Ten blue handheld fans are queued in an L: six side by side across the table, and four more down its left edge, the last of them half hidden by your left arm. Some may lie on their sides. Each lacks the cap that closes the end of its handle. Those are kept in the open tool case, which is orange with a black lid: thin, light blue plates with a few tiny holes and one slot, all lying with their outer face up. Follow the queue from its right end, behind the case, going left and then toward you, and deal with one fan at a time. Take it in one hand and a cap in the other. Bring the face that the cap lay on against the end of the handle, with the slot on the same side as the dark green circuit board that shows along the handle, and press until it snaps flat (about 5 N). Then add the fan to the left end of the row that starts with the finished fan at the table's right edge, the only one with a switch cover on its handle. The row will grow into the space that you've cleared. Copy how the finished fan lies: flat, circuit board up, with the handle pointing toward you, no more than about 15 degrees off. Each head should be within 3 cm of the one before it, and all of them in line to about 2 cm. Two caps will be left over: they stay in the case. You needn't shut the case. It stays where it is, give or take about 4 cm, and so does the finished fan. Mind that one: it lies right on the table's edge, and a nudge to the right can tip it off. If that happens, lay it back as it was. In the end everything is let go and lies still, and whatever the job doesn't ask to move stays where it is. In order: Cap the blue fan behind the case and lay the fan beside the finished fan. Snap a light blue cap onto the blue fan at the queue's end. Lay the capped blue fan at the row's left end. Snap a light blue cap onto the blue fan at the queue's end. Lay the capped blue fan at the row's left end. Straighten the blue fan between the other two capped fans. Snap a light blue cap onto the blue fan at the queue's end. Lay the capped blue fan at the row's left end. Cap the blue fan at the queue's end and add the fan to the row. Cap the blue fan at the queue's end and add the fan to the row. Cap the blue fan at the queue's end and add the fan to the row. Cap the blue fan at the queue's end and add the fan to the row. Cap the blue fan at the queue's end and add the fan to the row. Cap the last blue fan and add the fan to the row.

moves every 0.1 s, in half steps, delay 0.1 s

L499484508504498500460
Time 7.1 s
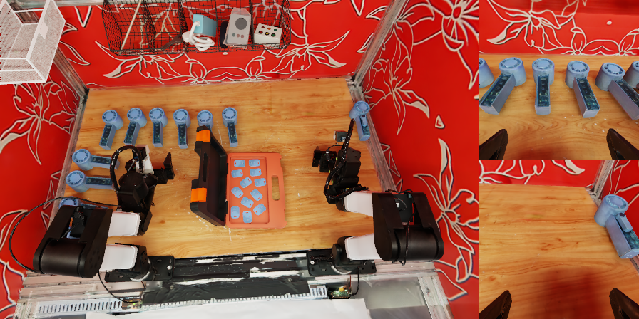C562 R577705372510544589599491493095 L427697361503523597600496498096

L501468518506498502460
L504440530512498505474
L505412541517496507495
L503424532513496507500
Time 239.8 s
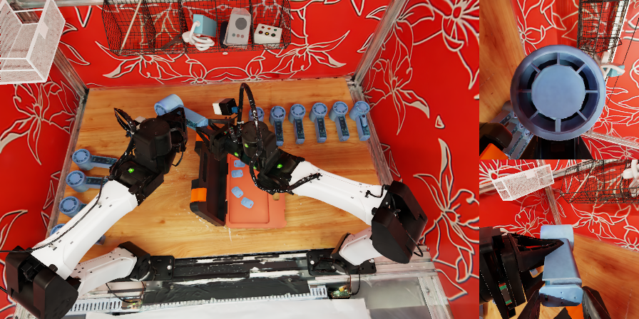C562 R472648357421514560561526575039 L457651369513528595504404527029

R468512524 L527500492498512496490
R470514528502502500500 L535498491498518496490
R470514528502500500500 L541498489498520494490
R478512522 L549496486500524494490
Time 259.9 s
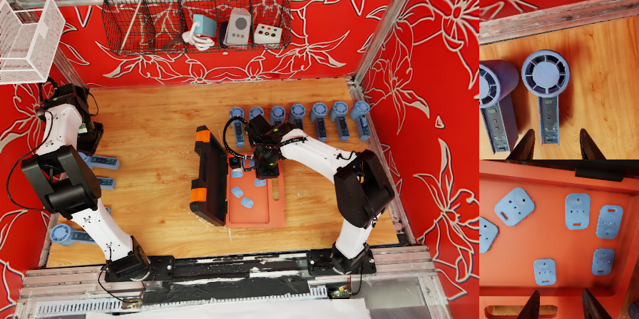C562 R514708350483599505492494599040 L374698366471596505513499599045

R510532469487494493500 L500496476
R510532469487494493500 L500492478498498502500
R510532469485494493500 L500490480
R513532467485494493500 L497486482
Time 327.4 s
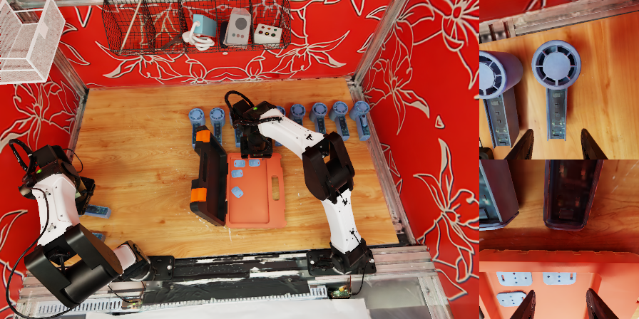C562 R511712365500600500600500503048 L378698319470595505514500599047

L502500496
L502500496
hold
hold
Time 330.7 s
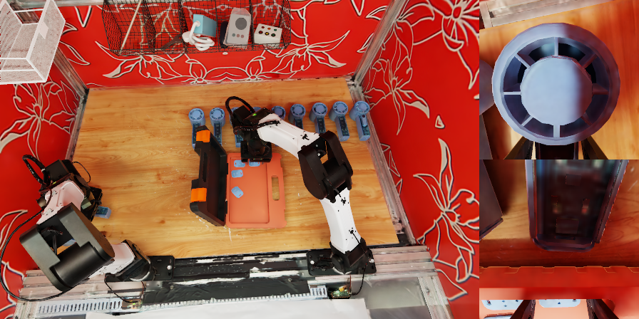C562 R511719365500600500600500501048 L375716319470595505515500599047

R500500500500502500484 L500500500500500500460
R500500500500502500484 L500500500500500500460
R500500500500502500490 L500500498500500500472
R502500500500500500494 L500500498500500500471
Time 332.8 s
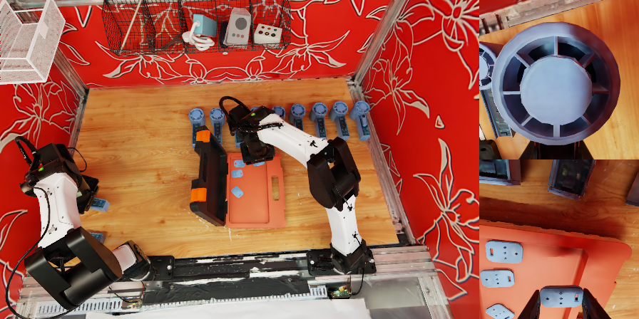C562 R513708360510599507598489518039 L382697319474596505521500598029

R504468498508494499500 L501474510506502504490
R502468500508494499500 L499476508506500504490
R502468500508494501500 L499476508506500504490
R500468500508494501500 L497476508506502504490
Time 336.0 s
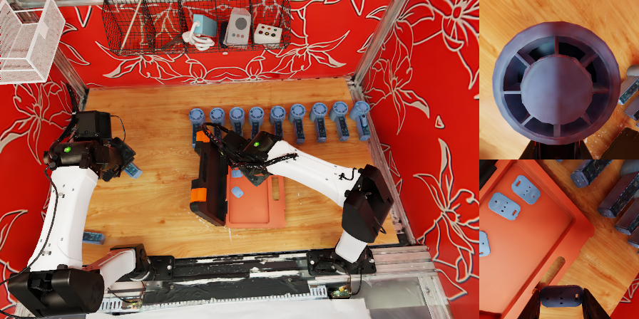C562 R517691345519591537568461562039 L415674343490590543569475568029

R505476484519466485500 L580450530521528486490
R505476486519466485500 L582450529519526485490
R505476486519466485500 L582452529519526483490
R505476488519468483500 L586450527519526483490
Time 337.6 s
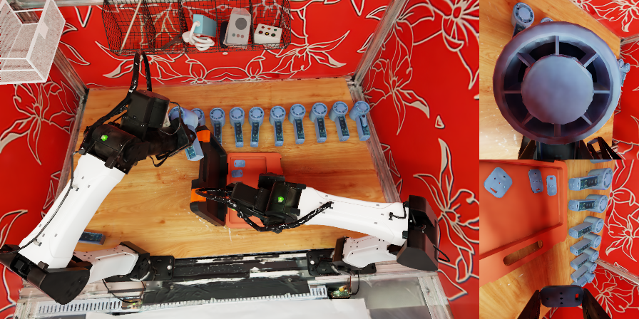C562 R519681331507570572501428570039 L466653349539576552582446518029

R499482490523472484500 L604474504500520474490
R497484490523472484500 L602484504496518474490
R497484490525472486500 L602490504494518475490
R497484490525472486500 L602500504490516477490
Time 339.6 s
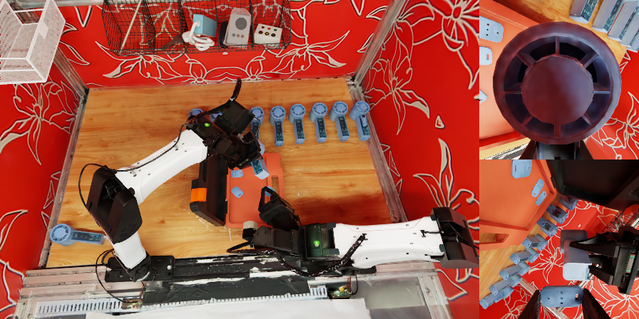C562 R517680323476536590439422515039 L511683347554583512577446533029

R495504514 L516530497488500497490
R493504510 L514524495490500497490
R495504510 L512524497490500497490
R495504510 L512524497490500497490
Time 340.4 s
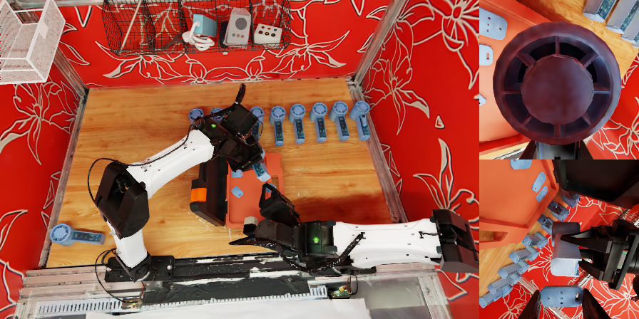C562 R518681326478535591438423514039 L512689348552585508578449537030

R494500504500500506500 L508516495492502495490
R496502504500500506500 L506516494492502497490
R496502504500500506500 L506516494492502497490
R496502502 L506516496494500498490
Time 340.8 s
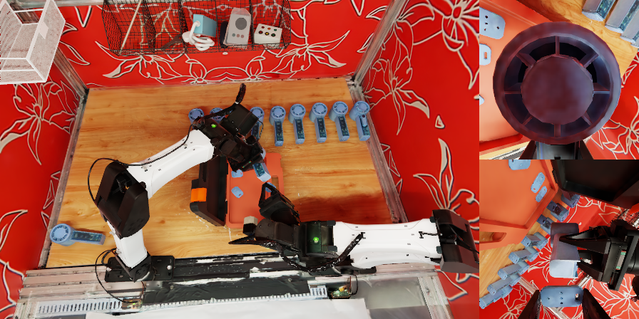C562 R518681326477534591439422514039 L512689347553585508577449537030

L506514496494500498490
L504510496
L502504498
hold
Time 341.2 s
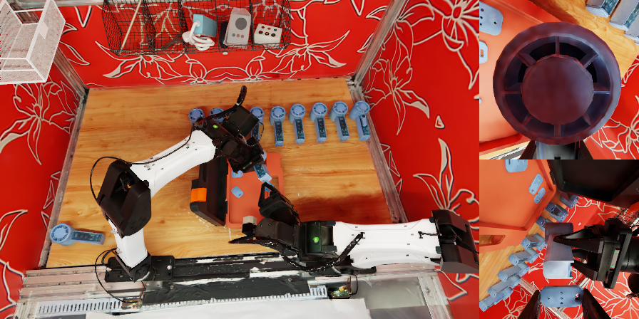C562 R517681326476534591441421514038 L513691347553584505577449538030

hold
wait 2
R502504506498502500500
R501504512498504502500
R501506516500504504500
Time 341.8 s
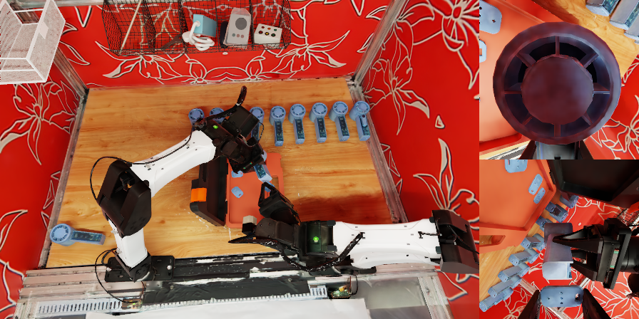C562 R518681327477534591441421515038 L513691347554584505577449538030

R497504512
R495504512
R491502511
R491502509
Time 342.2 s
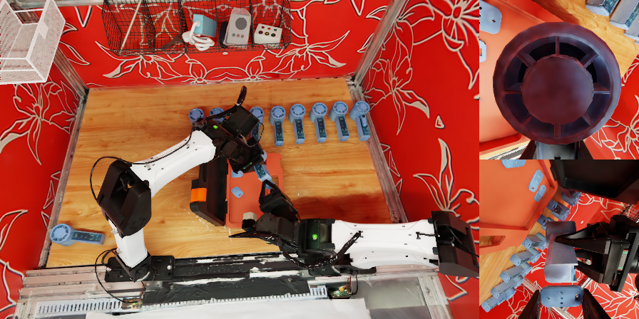C562 R518682329478534591443420516038 L513691347554584505577449538030

R492502505
R494498502
R496498502
hold
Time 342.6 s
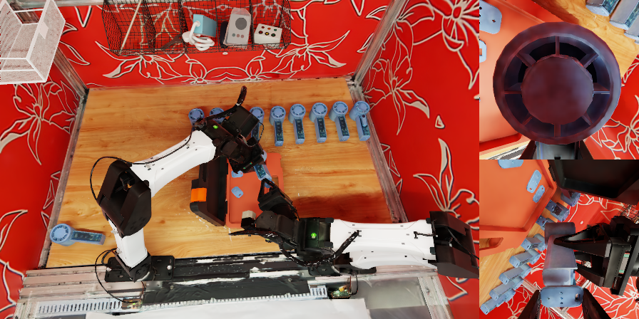C562 R517682330478534591443420516038 L513691347554584505577449538030

hold
hold
hold
hold
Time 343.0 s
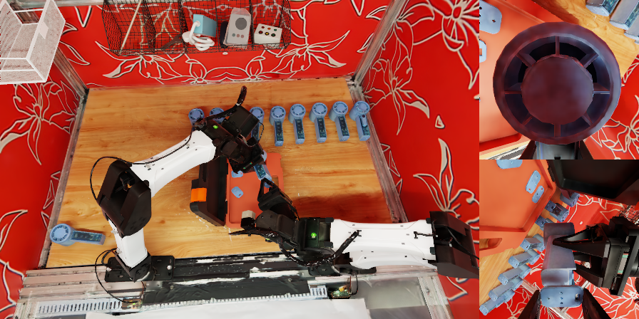C562 R517682330477534591443420516038 L513691347554584505577449538030

hold
R498502504498502498500
R497502510498504496500
R497502514498506496500
R495496514498506498500
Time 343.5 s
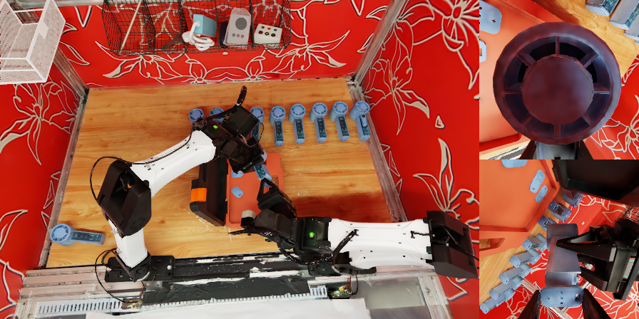C562 R517684331479535591441421517038 L513691347554584505577449538030

R491490513500506500500
R491492513500506500500
R492498521500500504500
R494504530499496508500 L502496498
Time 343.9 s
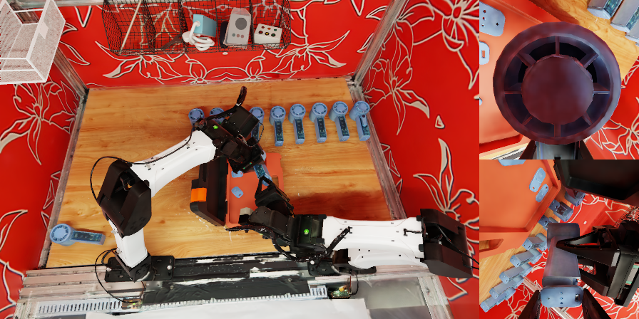C562 R516684333482536592440422518038 L513691347553585506577449539030

R493508536498496506500 L502498496
R491512535 L505498486
R491512537 L508496479494506498490
R491516539 L510496471492508497490
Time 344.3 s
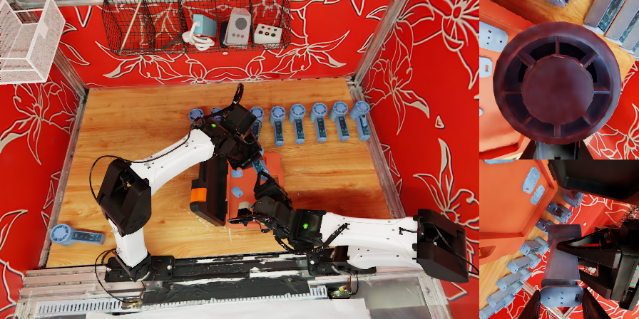C562 R515685338479536591442420518038 L511691351552585511576448540030

R493516542502498500500 L515496467490510495490
R495516544506498502500 L519492459489512493490
R497512534 L526490450487516491490
R500508522 L531486440485518491490
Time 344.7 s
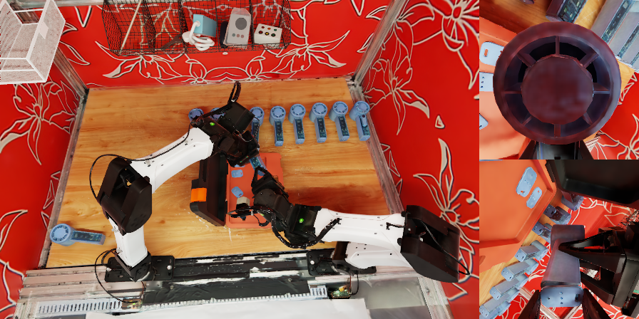C562 R513687342477535591442420516038 L509693356548586517576449541030

R505504514 L533484432483520489490
R505504512 L536484431481522488490
R505504512 L536484429481522488490
R505504512 L536484429481522488490
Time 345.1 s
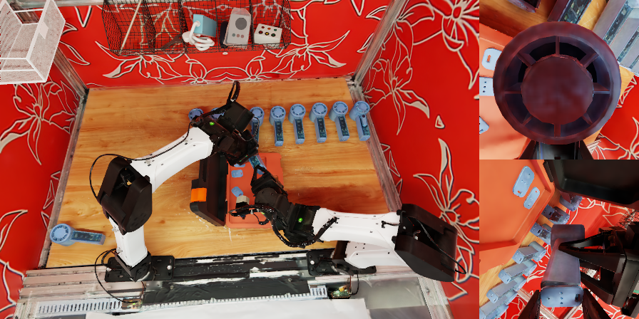C562 R513687343476534591442420515038 L508693357548586518576449541030

R508500501 L536484429481522488490
R511496489 L536484429481522488490
R514492479 L536484429481522488490
R514488471 L536484431481520486490
R512488479 L531482440483518489490
R511486483 L524484452487514489490
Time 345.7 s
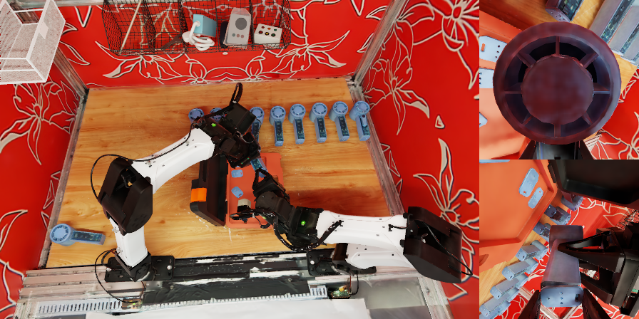C562 R514687340477535591442420516038 L510693353550586514576450540030

R509486485 L519484459489512491490
R507484483 L517484465493510491490
R507484487 L514484471494508494490
R507484489 L510486479496506496490
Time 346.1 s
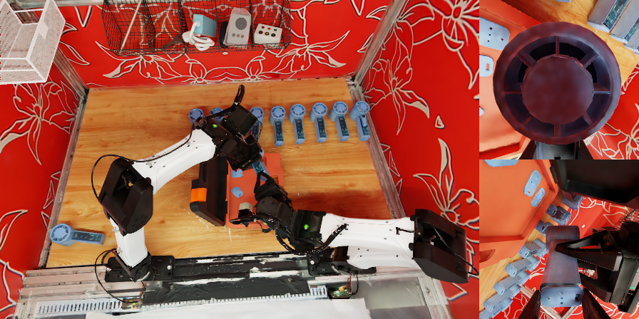C562 R515686337477535591442420516038 L512693350552585508577449540030

R505482488 L505486484498504496490
R503482488 L505486488
R503482490 L503486492
R502484496 L500490498
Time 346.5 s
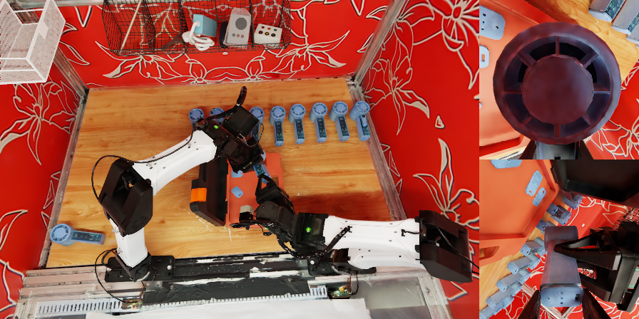C562 R516686335477534591443420516038 L513692348553585506577450539030

R500486498 L500492502
R500488500 L500494504
R500490500 L500494504
R500490500 L500496504
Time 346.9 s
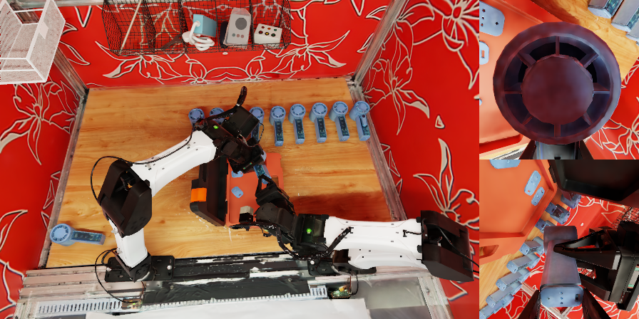C562 R516685334477534591443419515038 L513691347553585506577449539030

R500492500 L500498504
R500492500
R500494500
R500496502 L500502504
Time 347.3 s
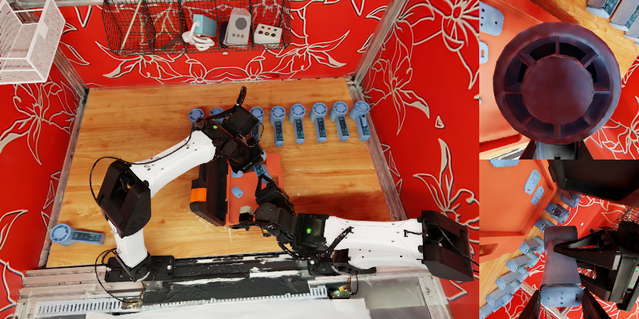C562 R516684334478534591442420516038 L513691347553584506577449538030

L498504504
L498504504
L498504502
L498504502
L498504504
R500498502500500502517 L498502504
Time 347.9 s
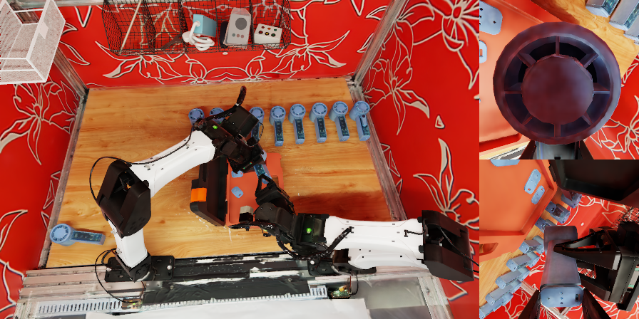C562 R516684334478534591442420516038 L513691347554584505577448538030

R500498502500500502517 L498502504
R500500500500500502512 L498502504
R500504498 L493504517506496504490
R500504496 L485504535511490507490
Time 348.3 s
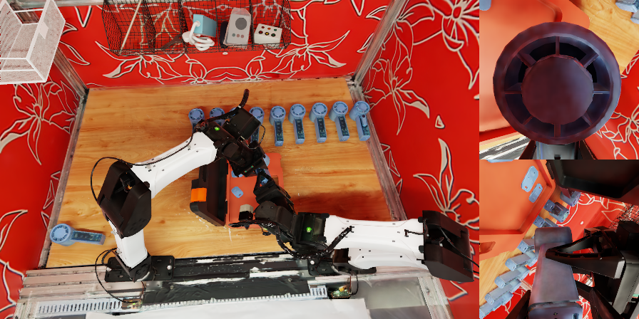C562 R516683335478534592442420516054 L515690343556583499577449538030

R500504496 L487504533511492507490
R510502479498500500500 L484508545512492505490
R521500464496504498500 L486510551512494505490
R523486462489510507500 L493494568520500500490
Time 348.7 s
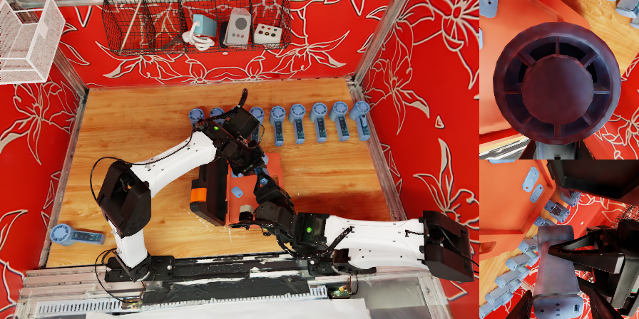C562 R516683333478534591442420516054 L513691345555584501577449539030

R522472472485520517500 L502480578529506494490
R518462495480530527500 L508464583537508493490
R517468507477534532500 L508456583541510491490
R519484518474538530495 L504450581543508493490
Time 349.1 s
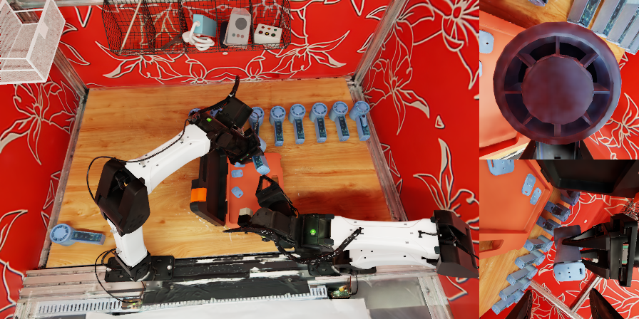C562 R517678330480539590452416526054 L512685354558581510575442532030

R518494522472538528495 L500444580547508494490
R512498523470536530500 L492438580548506496490
R506498523469536532500 L486430579548504498490
R504502522469536532500 L478422580550502498490
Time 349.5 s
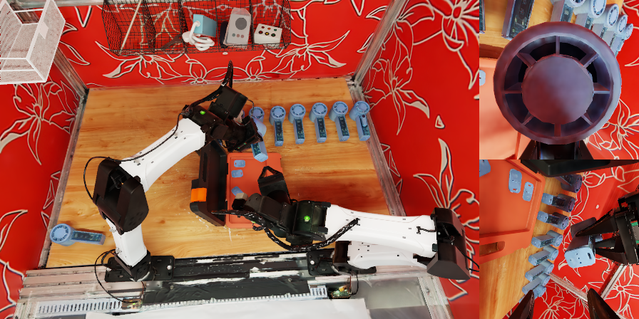C562 R518675334490547587472414543050 L511679363561576521574436519030

R500506520469536532500 L471414582552500500490
R501510518469536532500 L462416579552498502490
R499512518470538530500 L454418579550496506490
R497514518470538530500 L446426578547494510490
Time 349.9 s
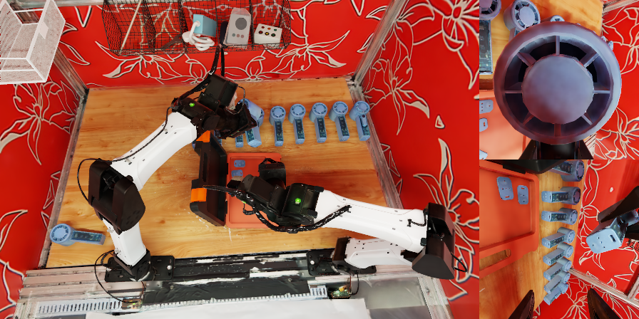C562 R517674339497558582494418557050 L506670372561572534574434508030

R497518518470540530500 L440432580545494512490
R497522516470540530500 L434444575541492515490
R495524514470542528500 L430452573537492517490
R493524513470542528500 L426462568534492521490
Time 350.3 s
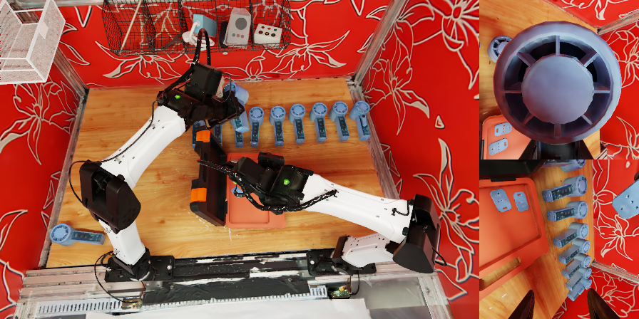C562 R516675344503568574518427566050 L496665382555569546578438501030

R491526513470542528500 L423468564530490522490
R493530511470544526500 L419480558524490526490
R491532511470544526500 L417488556520490528490
R489534509470544524500 L416498552516490527490
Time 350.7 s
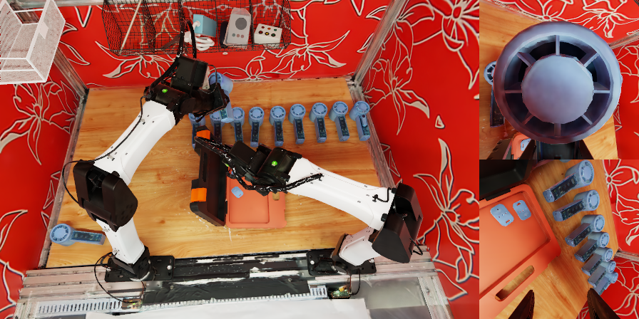C562 R514678348507577563541440569050 L484663389546570555584445499030

R489534509470546524500 L416512548512490529490
R487536509468546524500 L416528542506492531490
R487538509468546524500 L417536540501492532490
R487540507468546522500 L417546538497494534490
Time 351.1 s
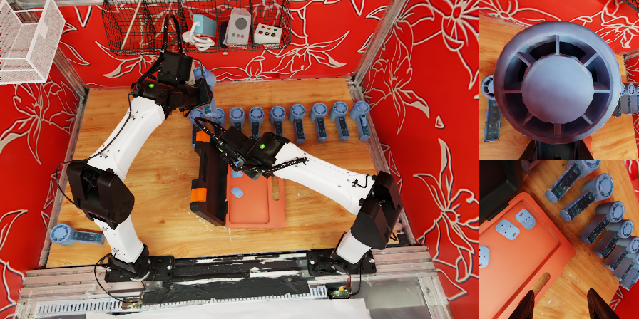C562 R511682352509585551562455564050 L471664394535572560589455502030

R486542505468546520500 L417556536493494534490
R484542505469548518500 L419566532489494533490
R482544505469548518500 L420570526487494533490
R484546505469550518500 L422570522485496533490
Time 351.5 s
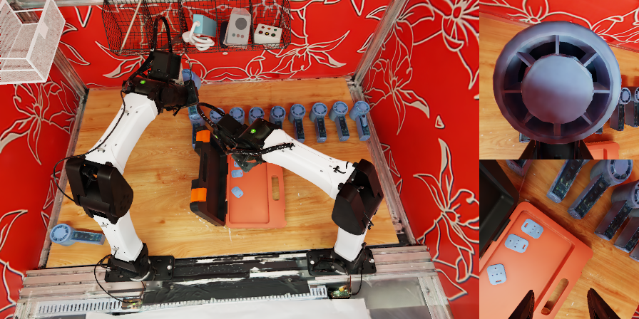C562 R508687355509592538579470553050 L459670397523579557594467507030

R484546503469550518500 L422570518483498533490
R482548503469550516500 L425574514482500531490
R480548502467548515500 L425578510480502530490
R480552504467548513500 L429582504478502530490
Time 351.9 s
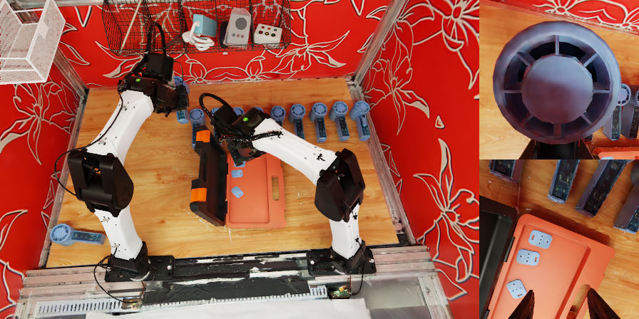C562 R504694359507597525592485536050 L448679398513585550597479510030

R480554502467550513500 L432586501476504530490
R480554504467548513500 L440586501478506528490
R480552502469544512500 L448580502480508525490
R482544501475536510500 L458570503482506521490
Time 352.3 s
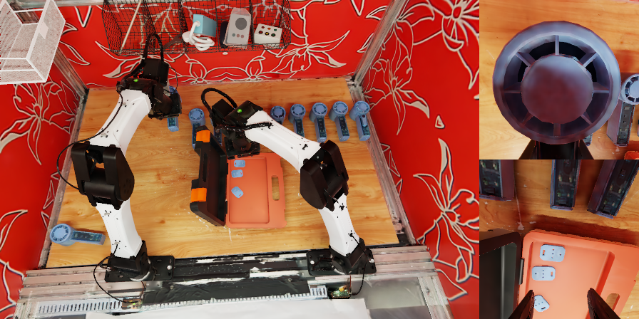C562 R499701363502599512599496515050 L439689397504591541599491510030

R488542497480526504500 L470566504487504517490
R494538496484518503500 L478562504489504513490
R496536500488512501500 L481558507491502511490
R500534502490510499500 L481558507491502509490
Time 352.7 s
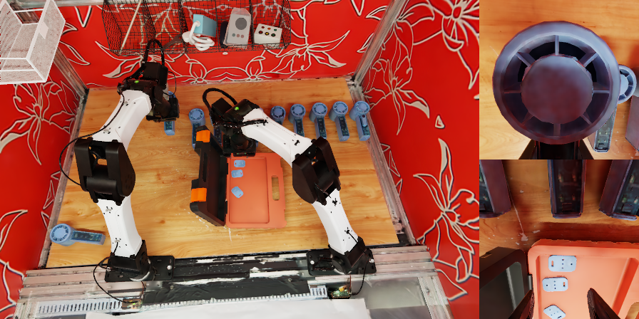C562 R497706364498600505600502504050 L436694397501593536600496508030

R500530504492508499500 L483558509493500510490
R502528500492506497500 L484556505493500510490
R504526494492504495500 L486554501491500507490
R507526490492504495500 L486550501491500507490
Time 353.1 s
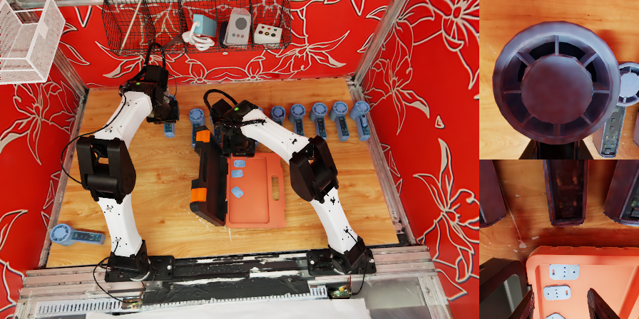C562 R496709365498600504600502501050 L435698396500594534600497508030

R509526489490504495500 L486548501493500508490
R509526489490504493500 L488546501493500508490
R511526487490502493500 L488542501493500508490
R511524487490502493500 L490534505495498508490
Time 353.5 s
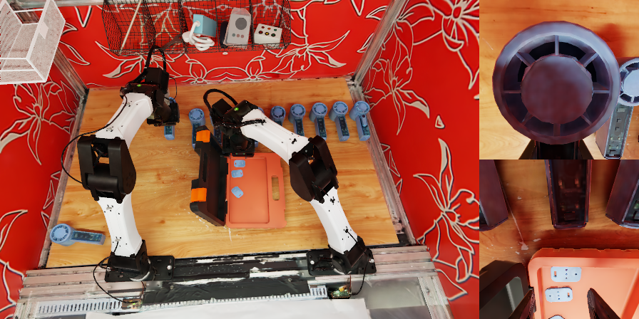C562 R496709366497600504600503501050 L435700396500595532600497507030

R511522487490502493500 L490534505495498508490
R511522487490502493500 L489534507495498508490
R511520487490502493500 L490534505495498508490
R511514489492502495500 L492530505496500506490
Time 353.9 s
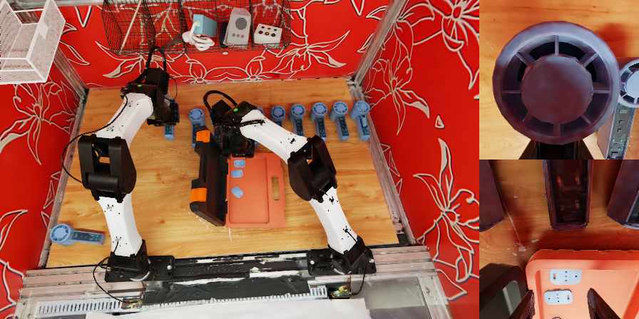C562 R496711365498600503600502501050 L434702396499595532600498508030

R509506491 L494514504
R506500494 L496502504
R502498496 L496496502
L498498502
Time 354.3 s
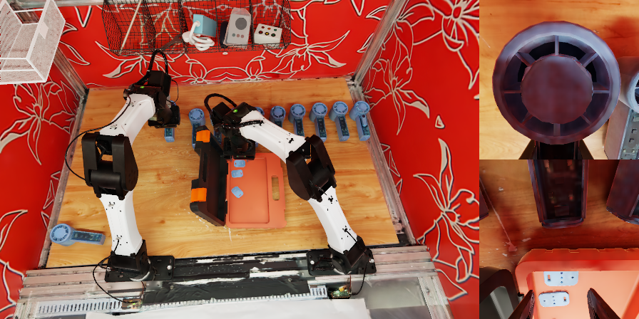C562 R497713364500600500600500500050 L434705396497595530600501508030

hold
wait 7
L520506496504506498490
L539514491506512498490
L537532489506510498490
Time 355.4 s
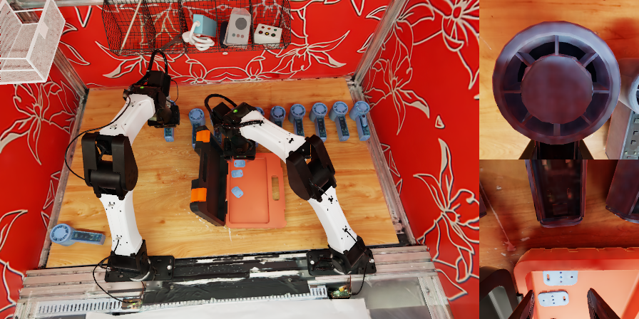C562 R497713364500600500600500499050 L433706396497595530600501507030

L531530492506508496490
L520518504508506497490
L513512509510504497490
L513512507508502497490
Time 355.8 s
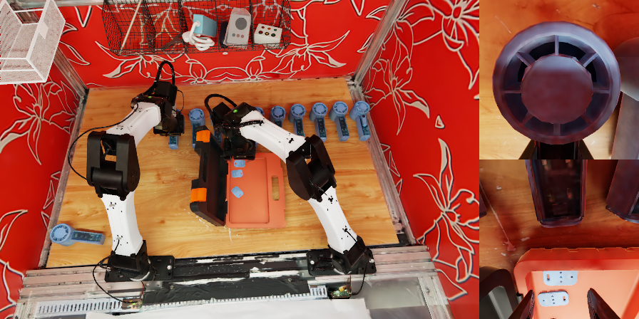C562 R497713364500600500600500499050 L436714394498596529600501504030

L512516503
L510512501
L510510501
L510508499
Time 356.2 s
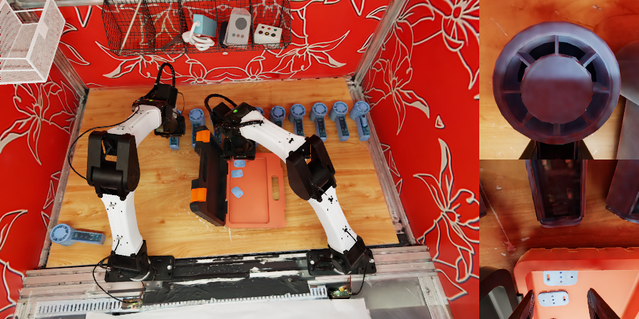C562 R497713364500600500600500499050 L436716394498595532600501504030

L510506497
L510506497498502498518
L508506497498502498518
L508506497498502498516
